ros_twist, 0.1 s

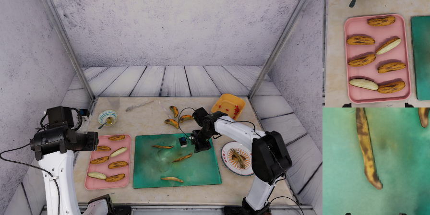R 293 -105 94, -2 25 -97, 98 21 3, 39. L 206 348 305, 50 0 -87, 1 -100 0, 45. Camera -133 63 888, 66 1 -75, 0 -100 -1

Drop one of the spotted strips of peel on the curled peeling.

right_twist: {linear: {x: 0.002, y: 0.024, z: -0.002}, angular: {x: 0.01, y: -0.03, z: 0.12}}
right_gripper: {position: 0.040}
left_twist: {linear: {x: 0.000, y: 0.000, z: 0.000}, angular: {x: 0.00, y: 0.00, z: 0.00}}
left_gripper: {position: 0.045}
